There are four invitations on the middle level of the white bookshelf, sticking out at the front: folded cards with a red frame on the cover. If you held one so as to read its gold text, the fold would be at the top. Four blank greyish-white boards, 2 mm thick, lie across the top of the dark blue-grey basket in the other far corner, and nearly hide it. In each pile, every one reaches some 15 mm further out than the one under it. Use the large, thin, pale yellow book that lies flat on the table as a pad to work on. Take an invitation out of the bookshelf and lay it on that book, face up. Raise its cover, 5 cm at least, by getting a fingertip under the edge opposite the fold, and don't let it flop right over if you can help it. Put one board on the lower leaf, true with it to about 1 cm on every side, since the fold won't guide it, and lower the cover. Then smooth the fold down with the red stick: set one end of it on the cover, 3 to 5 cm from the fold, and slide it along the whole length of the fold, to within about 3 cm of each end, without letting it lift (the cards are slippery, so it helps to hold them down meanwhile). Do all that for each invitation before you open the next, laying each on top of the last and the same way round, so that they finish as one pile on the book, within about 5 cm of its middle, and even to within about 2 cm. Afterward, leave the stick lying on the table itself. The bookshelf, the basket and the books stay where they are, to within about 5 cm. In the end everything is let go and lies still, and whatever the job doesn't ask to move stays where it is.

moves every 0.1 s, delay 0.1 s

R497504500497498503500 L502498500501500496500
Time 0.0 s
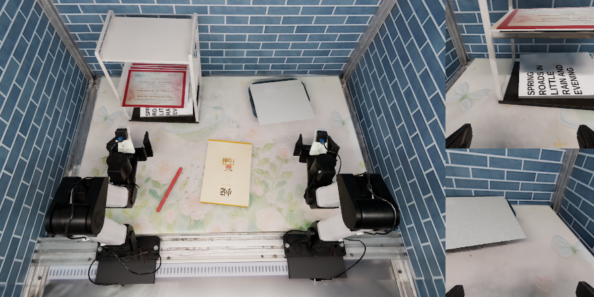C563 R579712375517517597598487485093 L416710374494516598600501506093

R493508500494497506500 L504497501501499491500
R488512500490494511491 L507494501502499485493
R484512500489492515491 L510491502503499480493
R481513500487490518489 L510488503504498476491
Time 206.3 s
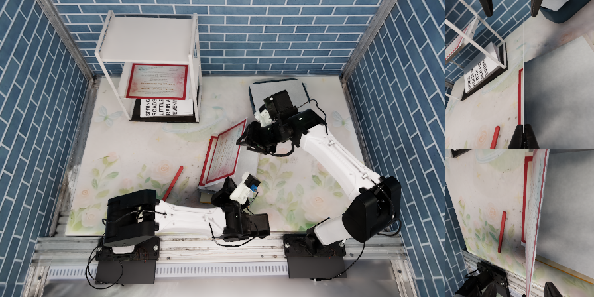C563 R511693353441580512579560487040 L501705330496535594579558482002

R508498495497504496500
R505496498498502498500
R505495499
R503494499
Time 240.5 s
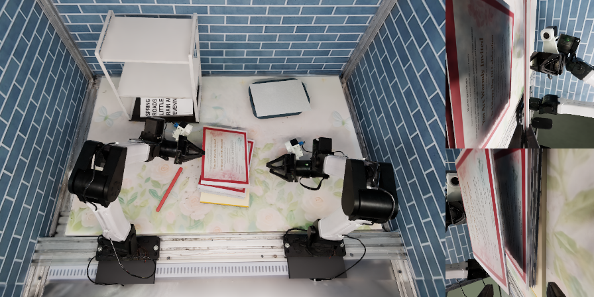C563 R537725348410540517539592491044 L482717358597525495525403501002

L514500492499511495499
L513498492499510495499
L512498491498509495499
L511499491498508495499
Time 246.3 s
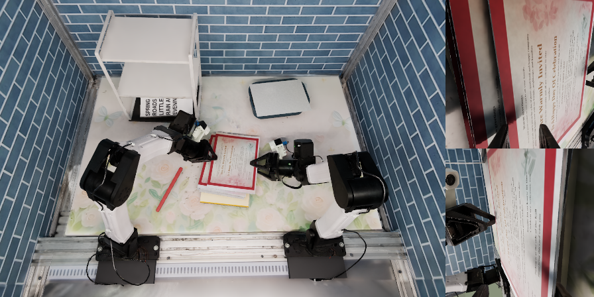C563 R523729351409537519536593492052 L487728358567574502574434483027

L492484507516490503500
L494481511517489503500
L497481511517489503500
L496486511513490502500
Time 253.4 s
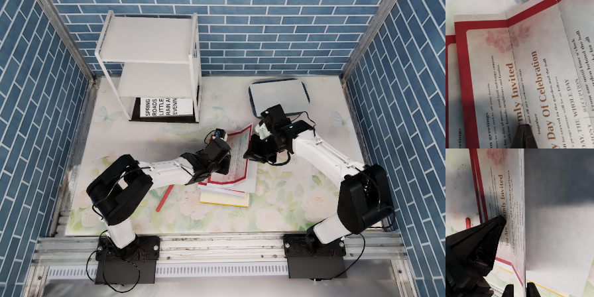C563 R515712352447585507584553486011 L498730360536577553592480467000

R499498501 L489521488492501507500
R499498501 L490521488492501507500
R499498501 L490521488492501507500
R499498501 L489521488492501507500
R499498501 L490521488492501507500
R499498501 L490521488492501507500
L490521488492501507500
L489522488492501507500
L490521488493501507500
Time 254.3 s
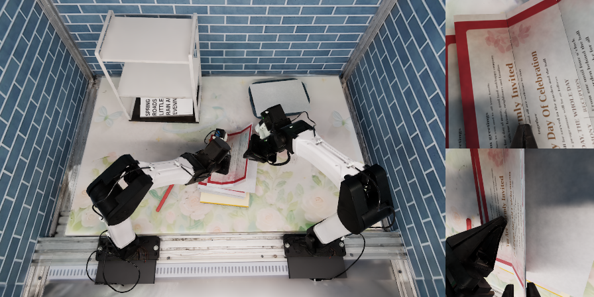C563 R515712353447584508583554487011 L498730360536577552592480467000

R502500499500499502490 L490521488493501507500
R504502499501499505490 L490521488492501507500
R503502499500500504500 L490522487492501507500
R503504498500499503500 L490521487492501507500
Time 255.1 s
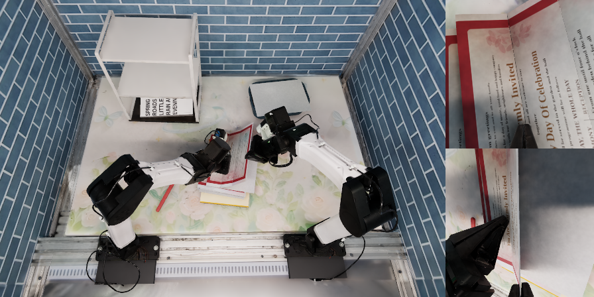C563 R517713352441580509579560488002 L498730360536577553592480467000

R508505497503499521500 L489522487492501507500
R508505497503499523500 L489522487492501507500
R506503497503498523500 L487511488493502508500
R504501498503498523500 L485500488493502509500
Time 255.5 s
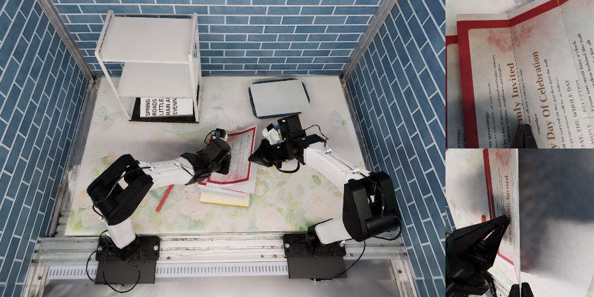C563 R520716352427567512566574489002 L498730360536577553592479467000

R502498497503498520500 L483487487494502510500
R502497497502499518500 L481475487496503510500
R500495495499501511500 L481467482504503508514
R499494494497503505500 L484461479513503506506
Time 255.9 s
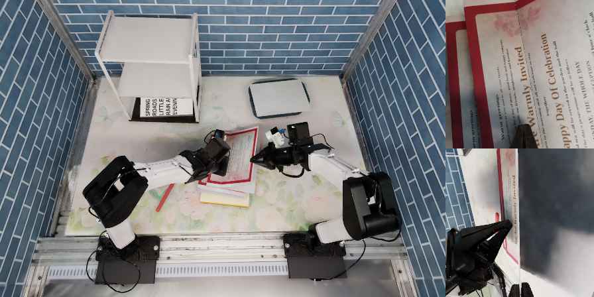C563 R521716352418556513556583491002 L494729356530583547593486466002

R497490490494504498500 L487459476521502505505
R497490487491506492500 L489460476526502504500
R494489486490506486500 L489460481529499505505
R493487488489506482500 L490459485530497505500
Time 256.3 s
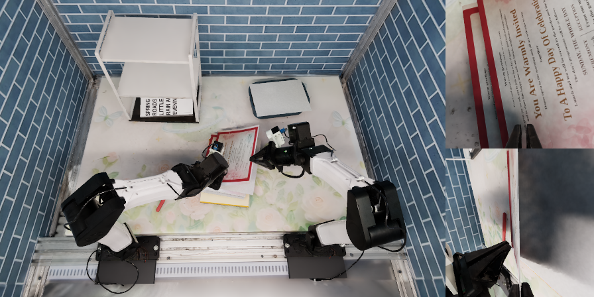C563 R519711350419557515556582489002 L489724344525579555591500458006

R493488491489506479500 L494456488531496505506
R495491492489506478500 L495455488530495505505
R496494493489505477500 L497455487529493506509
R497498495490504477500 L498456486528492507507
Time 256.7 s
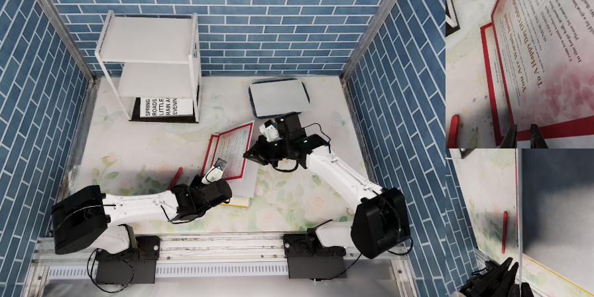C563 R513702349429569515568572486002 L488718335520567572587522456014

R496502498491503481500 L504455485526490509512
R496504499493502485500 L511454487525489509509
R500507499494502490500 L510461493519490505505
R498506500495501493500 L505466496516491504510
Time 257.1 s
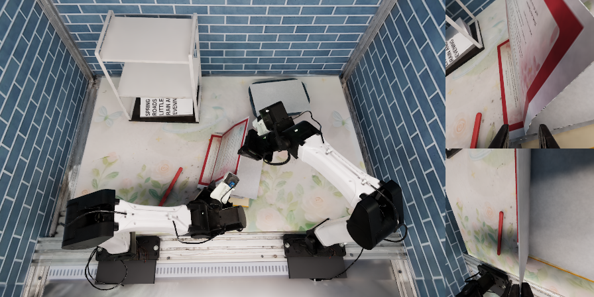C563 R508696349440579514577561484002 L493710326509551586583544465027

R498506501496501494500 L503469497514492503510
R495504502497500495500 L508469496513493503505
R495504502498499496500 L509472494511495502500
R497505502498500497500 L505474497510496501500
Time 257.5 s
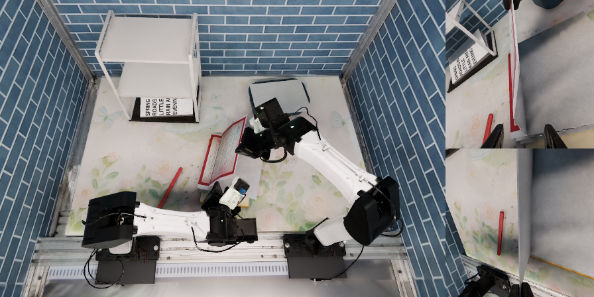C563 R506695350442580513578560484002 L496706324501544590580553473036

R499507501497500497500 L503476499509496500505
R501508500497500497500 L504476499508497499505
R501509501497500497500 L506477498508497499500
R502509501497500497500 L506477498508498499500
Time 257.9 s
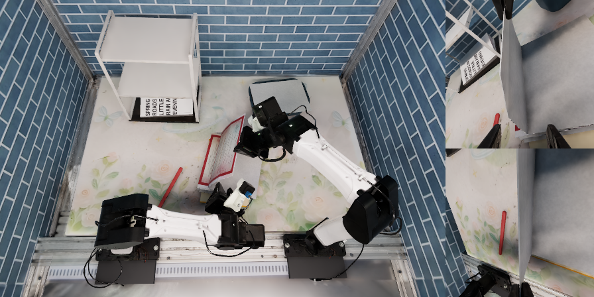C563 R505694350442580513579560484002 L497705323497541591579557477040

R501509501497500497500 L507478498508498499500
R502509500497501497500 L504479499507498499500
R502508500498501497500 L503480500506499497500
R502505499 L501482501505499497500
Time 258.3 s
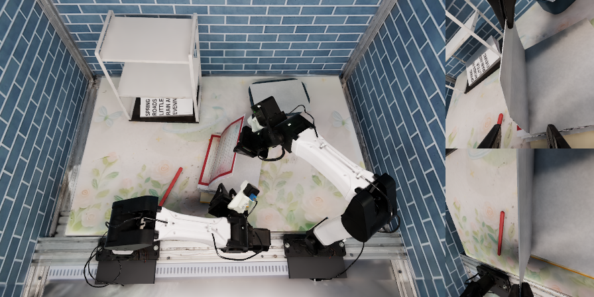C563 R505696350443581512580558483002 L498703322494538592577560480040

R501503499 L502483502505500496500
R500502499 L503483502505500496500
L504483502504500496500
L504485501504500496500
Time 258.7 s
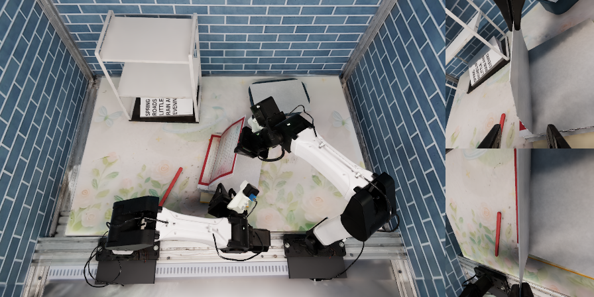C563 R506696350444582512580557483002 L498702322494536593578560481040

L502489501503500497500
L500493501
L499496500
L500497500
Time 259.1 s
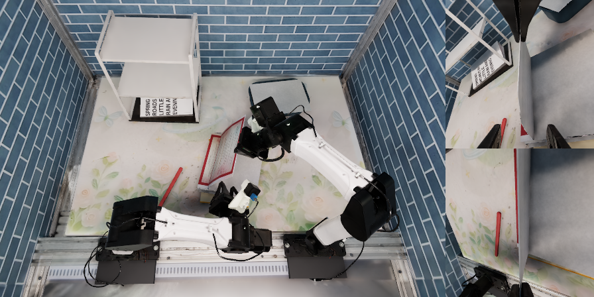C563 R506696350444582512580557483002 L499700322495534594579559483040

L500498500
L500498500
hold
hold
hold
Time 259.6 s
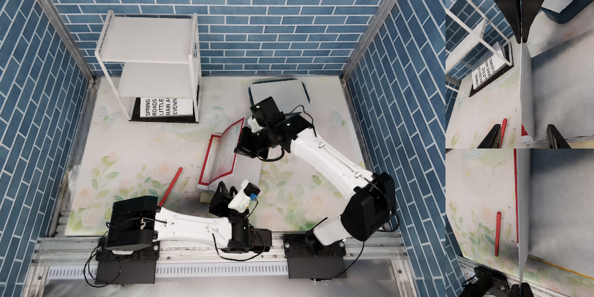C563 R506696350444582512580557483002 L499699322495534594579559483040

hold
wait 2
R503504500 L501506508499500500494
R505508499 L502510516499500500494
R505508499 L502515523499500500490
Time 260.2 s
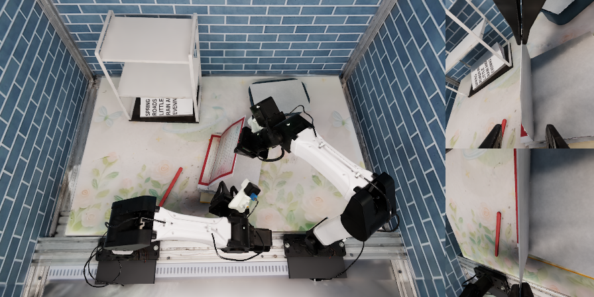C563 R506697350444582512580557483002 L500699323496534594579558482036

R505507499 L501519528499500501493
R504504499 L502516520500500501468
R504503499 L504511511500501500471
R503502498 L505506504500502499490
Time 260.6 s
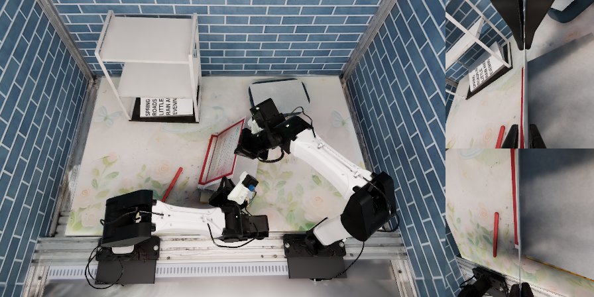C563 R506698350445582512581557482002 L499703330495534594579559483002

R502500498 L503504503
R501499498 L501503502
R500498498 L501503502
R499498498 L500503502
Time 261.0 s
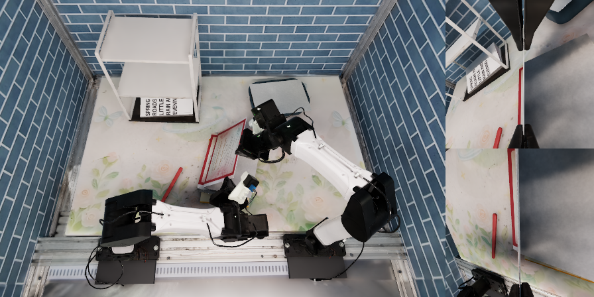C563 R507699350445583512581556482002 L500703330496534594579559482002

R499498498 L500502502
R499498499500499501520 L499502501
R499498498500499501520 L499502501
R499498498500499501514 L498502501
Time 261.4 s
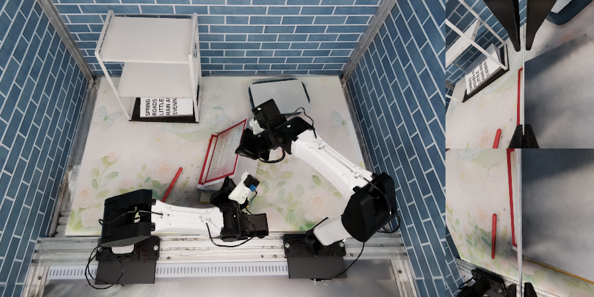C563 R507699350445582512580557482013 L500704330497534594579559481002

L498501501
L498501501
L498501500
R504496500
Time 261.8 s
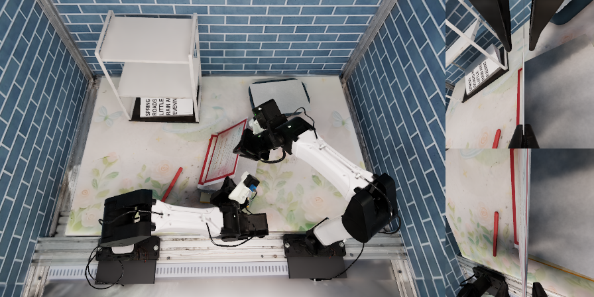C563 R507698350444582512580558483020 L500704330497534594579558482002

R507491499
R512484499500500499508
R514476499501500500508
R521481510503507502507
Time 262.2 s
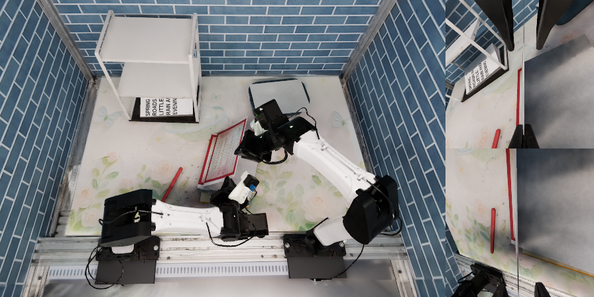C563 R509697348445583510581556483026 L500704330497534594579558482002

R526489518505513504500
R532499524506519505505
R533507528506523506500
R533507532508525507506
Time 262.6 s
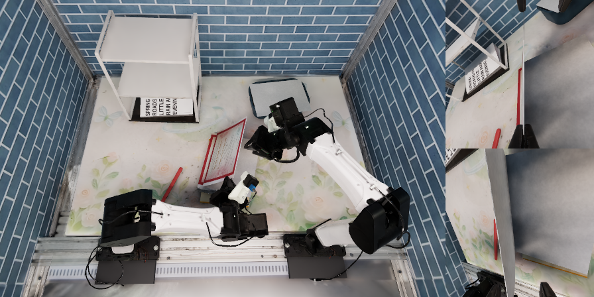C563 R518695351444580520577559476033 L500704330496534594579558482002

R533504536510526508500
R534501539511526508505
R535500540512527507500
R536500540512527507500
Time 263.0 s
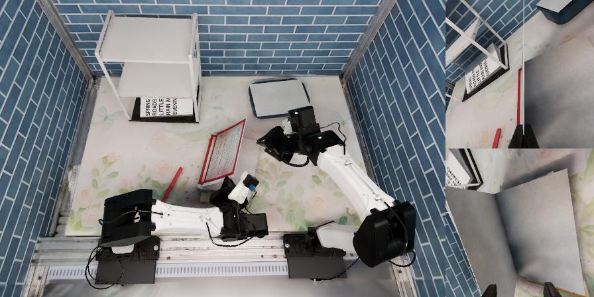C563 R530699359446575539563567460040 L500704330496534594579558482002

R537500539512527507500
R539498539512528507500
R540497538513528507500
R541497537513528508500
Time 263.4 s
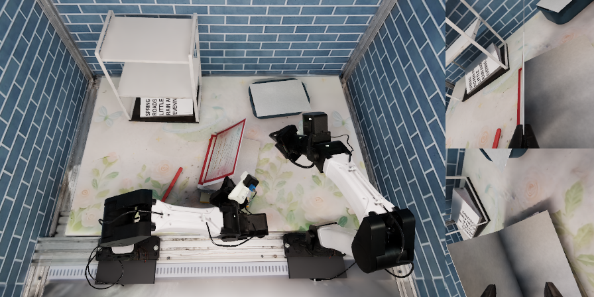C563 R541703367454569556548573451040 L500704330496534594579558482002

R543496536514528508500
R544495536514528508500
R542493534514527507500
R533491528512521505500
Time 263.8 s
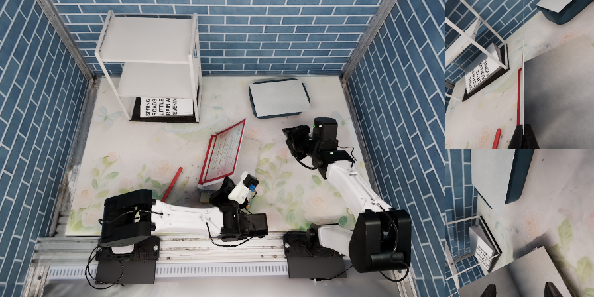C563 R552706373464562569532578447040 L500704330496534594579558482002

R529492525511519505500
R528495523509517504500
R528499520507517504500
R526500518506515503500
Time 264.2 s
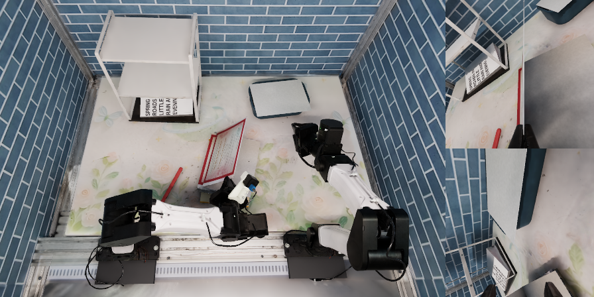C563 R560705378473555579520584449040 L500704330496534594579558482002

R520498515506512502500
R518498514506511502500
R517498513505510502500
R518499512504510502500
